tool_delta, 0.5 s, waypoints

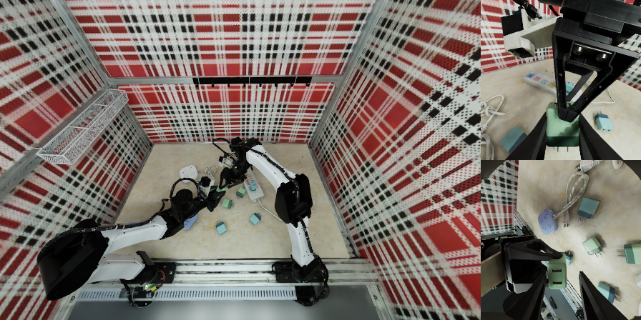R -71 621 360, -56 78 -28, 64 63 45, 50. L -94 632 345, 71 24 66, 70 -14 -70, 39. Camera 796, 0 77 64, 100 1 0

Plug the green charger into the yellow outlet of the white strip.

R502492516501504498501 L500500500500500500461
